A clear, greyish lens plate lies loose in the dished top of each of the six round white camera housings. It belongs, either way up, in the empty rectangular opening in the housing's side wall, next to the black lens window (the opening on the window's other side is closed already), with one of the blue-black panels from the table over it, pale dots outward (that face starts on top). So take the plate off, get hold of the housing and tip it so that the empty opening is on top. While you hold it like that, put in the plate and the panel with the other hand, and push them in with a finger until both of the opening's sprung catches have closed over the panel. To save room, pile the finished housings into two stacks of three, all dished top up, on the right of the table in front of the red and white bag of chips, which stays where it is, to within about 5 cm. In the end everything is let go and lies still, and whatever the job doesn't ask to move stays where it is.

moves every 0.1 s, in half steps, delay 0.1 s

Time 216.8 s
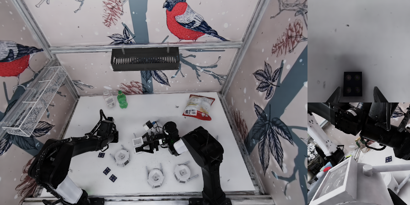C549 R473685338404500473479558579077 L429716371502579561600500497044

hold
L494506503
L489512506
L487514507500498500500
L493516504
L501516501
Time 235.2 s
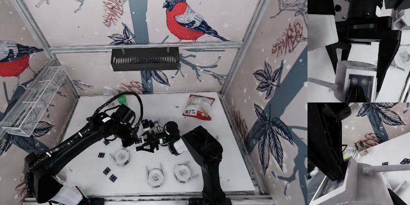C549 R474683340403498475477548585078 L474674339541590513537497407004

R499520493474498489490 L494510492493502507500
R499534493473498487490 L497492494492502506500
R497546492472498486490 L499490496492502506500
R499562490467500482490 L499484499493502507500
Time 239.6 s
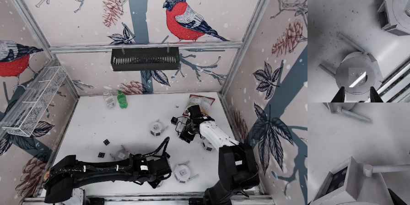C549 R539701365479593531547482587078 L496702305519596520572501431034

R538562430446488472490
R535560425446490478490
R532560422446492481490
R529560425446492481490
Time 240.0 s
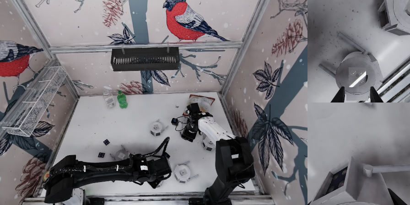C549 R544704366488596525540482590077 L496702305519596520572501431034

R526562425446492481490
R526560425446492481490
R528558423446492481490
R523552422449494483490
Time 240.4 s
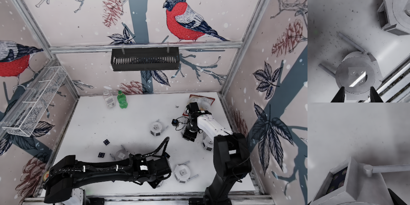C549 R546706366494598520535483592077 L496701305519596520572500431034

R519548421450496488490
R515544419453500490490
R512544422453500493490
R511544421453502493490
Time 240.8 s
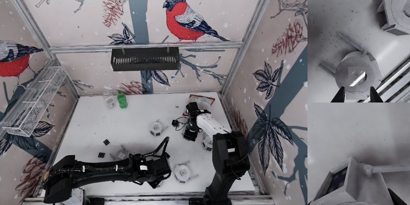C549 R547707366497598518533484593077 L496701305520596520572500431034

R511544421453502493490
R511540424456502493490
R509528431463502495490
R508512441470502496490
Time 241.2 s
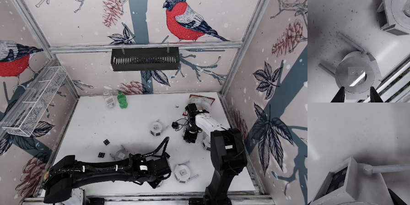C549 R548711364499599511532490594077 L496701305520596520572500431034

R505504452477500497490
R504502462483500497490
R503502469486500497490
R503502477490500499490
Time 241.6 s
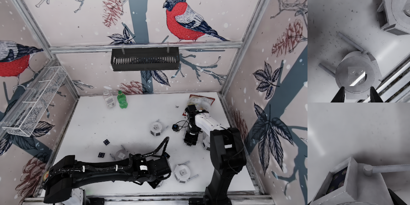C549 R549712359500600502532498595077 L496701305519596520572500431034

R500502486493500499490
R499502493
hold
hold
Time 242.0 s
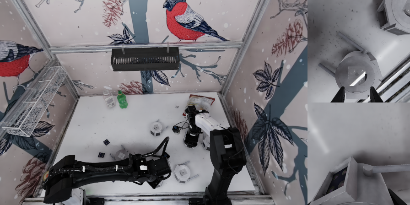C549 R549713357501600498533501594077 L496701305519596520572500431034

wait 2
R500504503 L501512501
R499508504 L501520504
R499512504 L503526506
R499512504 L509520506
R499514504 L511520508
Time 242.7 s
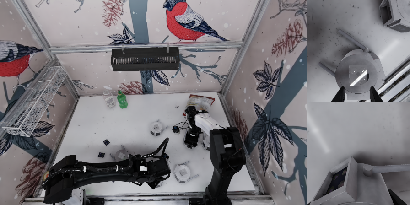C549 R549714357501600497533502594077 L494703304518596520572500431034

R499518504 L510522507
R500518503 L509524506
R500522497 L507524507
R500526494 L509520506
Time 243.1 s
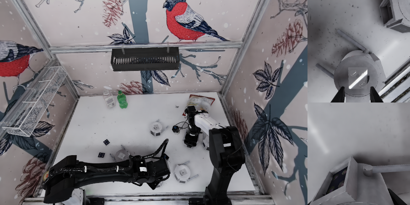C549 R549715358501600499533501594077 L495705305519596520572500430034

R501522493 L507520507
R501518493 L506518506
R500514494 L506516506
R500512494 L506516506
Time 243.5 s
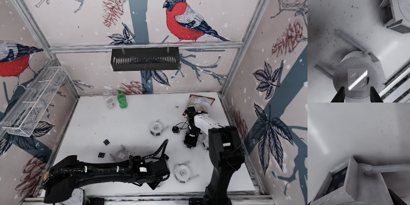C549 R549716358501600499533501594077 L495705305520596520572500430034

R501512493 L506516506
R501508493 L506514506
R500504497 L503510503
L501504501
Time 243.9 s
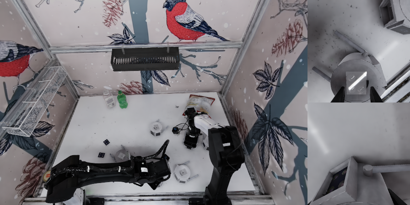C549 R549717357501600498533501594078 L496706305520596520572500430034

hold
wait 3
L497500503
L499500504
L497506503
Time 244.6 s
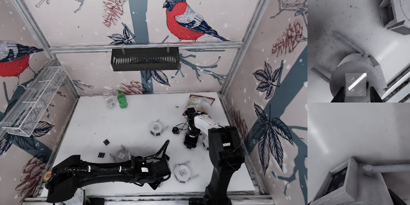C549 R549717357501600498533501594078 L496707305520596520572500431034

L499512501
L499518499
L500518500
L500512500
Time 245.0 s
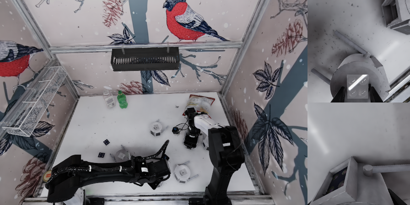C549 R549717357501600498533501594078 L495708305519596520572500431034

L501506501
hold
hold
hold
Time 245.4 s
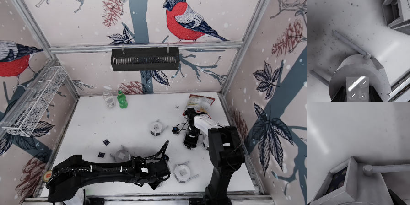C549 R549717357501600498533501594078 L495709305520596520572500431034

hold
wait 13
R500502500500500500518 L499502499500500500488
R500502500500500500518 L499502499500500500488
R500500500500500500514 L499502499500500500493
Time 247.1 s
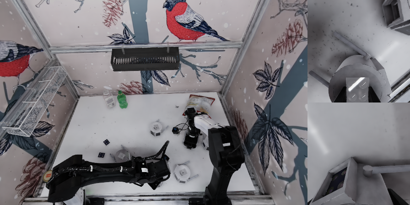C549 R549718357501600499533501594087 L496710305520596520572500430028

L499500499500500500495
L499500499500500500495
L499500499500500500495
L499500499500500500505
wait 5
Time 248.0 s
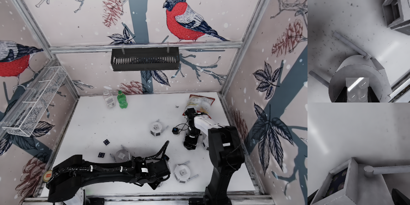C549 R549718357501600498533501594094 L496710306520596520572500430027

hold
R500498503
hold
hold
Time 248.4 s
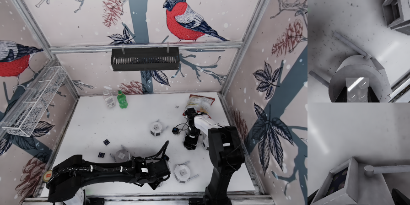C549 R549718357501600498533501594094 L496710306520596520572500430027

hold
L497470497500500503500
L494440497
L494438497
L487420513501508499500
L476408524501514496500
L473402530501518493500
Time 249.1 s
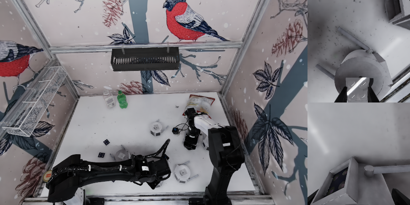C549 R549718357501600498533501594094 L493706306515597518571502429027

R500482500 L468398538503522489500
R500466497 L459406539503528489500
R501452496 L449414543503530491500
R501440493 L445420544503532491500
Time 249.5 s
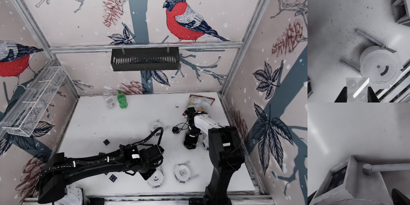C549 R549716357501600498533502594094 L486696313518597516565501424027

R501428493 L444424543503534491500
R501424493 L445426541503534491500
R481436473500494500500 L447426540503536491500
R463450449497488500500 L448422541504536490500
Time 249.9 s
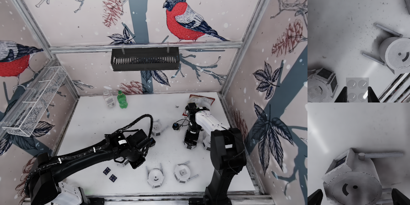C549 R549707358501600500533500594094 L475690322519597513557500418027

R447460431497484500500 L448422541504538490500
R440472421497482500500 L447422540506538489500
R441484417496484499500 L447422537506538489500
R443490418496486499500 L448422536506538489500
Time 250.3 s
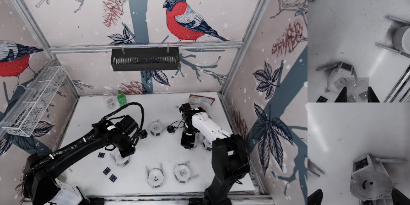C549 R540701351501600501523499597094 L465685331521597509547498412027

R464494442497492500500 L469434517507532490500
R466496444497492500500 L476442513506530491500
R459496440497490500500 L479450510504528493500
R449496427497488500500 L473446521503526491500
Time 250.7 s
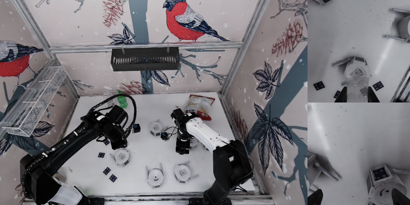C549 R532700342501600500515500599094 L458678337523597507535498406027

R461496442499490499500 L482454519504518493500
R466496444500492500500 L494466503503516494500
R463498441500492500500 L506474489501512493500
R451500430499488499500 L510474490501508493500
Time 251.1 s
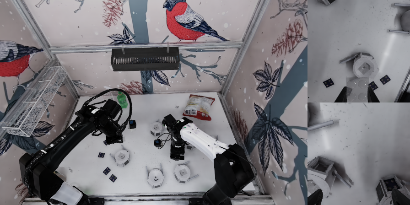C549 R523699334501600500506500600094 L453675341524597506530498404027

R461498445499492501500 L511472494503506491500
R466500447500494500500 L510472496504504493500
R464502442499492499500 L508476497504502493500
R451502430500488500500 L506482497
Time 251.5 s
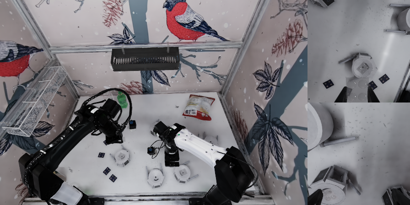C549 R515699326501600500498500600094 L454674340526596505527498404027

R464502445499492501500 L504488496
R468506449499494501500 L503488497
R469508452499494501500 L501490499
R461508448499492501500 L500492500
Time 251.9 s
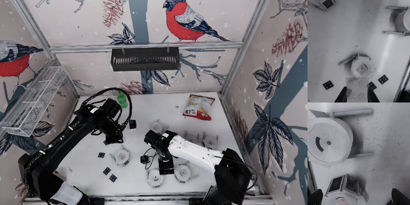C549 R508699318501600500491500600094 L454673340527596505527497404027

R461510451499492501500 L500494500
R476510470
R480516478500498500500
R480518480
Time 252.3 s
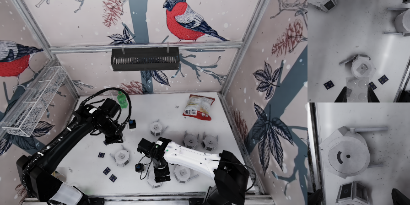C549 R502699310501600500485500599094 L454672340528596506526498404027

R480518480500496500500
R483520483
R486518486500498500500
R487518487500498500500
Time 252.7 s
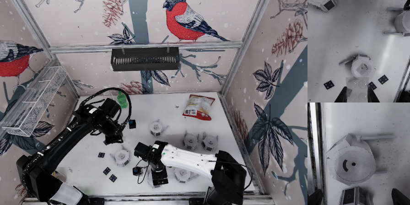C549 R499701308501600500482500598094 L455672340528596506526498404027

R489518486499496499500
R489518486
R493516487
R494510492
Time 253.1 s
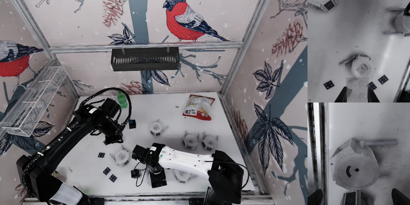C549 R497702306502600500480501598094 L455672340528596506527498404027

R499508496
R499508496
R499508496
R499508496
R500508497
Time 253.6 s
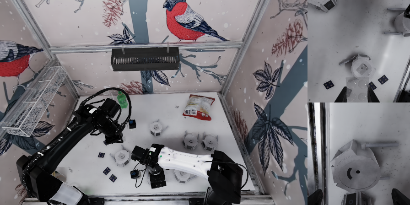C549 R497702306501600500480500598094 L455672340528596506527498404027

R501508496
R503506497
R503504497
hold
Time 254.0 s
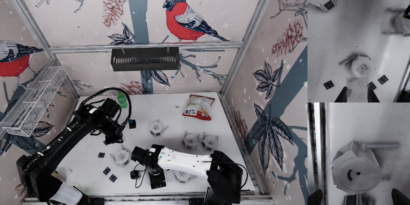C549 R497703305501600500480500598094 L455672340528596506527498404027

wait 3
R494522500500500503500
R487540502
R487540502
R486538503
